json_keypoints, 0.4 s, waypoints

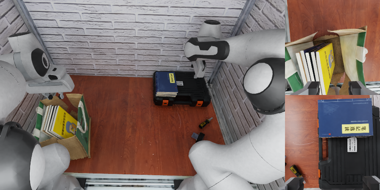R 575 -347 277, 0 0 -100, 100 -1 0, 75. L 332 345 314, -16 -9 -98, 2 -100 9, 38. Camera -115 -40 891, 63 -1 -78, 1 -100 3
{"right": {"points": [575.0, -346.7, 396.5, 526.9, -345.9, 276.7, 622.3, -347.2, 276.3]}, "left": {"points": [351.9, 355.7, 431.7, 332.6, 316.0, 316.5, 331.7, 373.5, 311.2]}}

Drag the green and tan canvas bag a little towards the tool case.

{"right": {"points": [575.0, -346.6, 396.4, 525.8, -345.8, 276.6, 623.3, -347.1, 276.3]}, "left": {"points": [295.4, 450.7, 404.7, 281.5, 410.4, 288.3, 263.6, 469.3, 286.4]}}
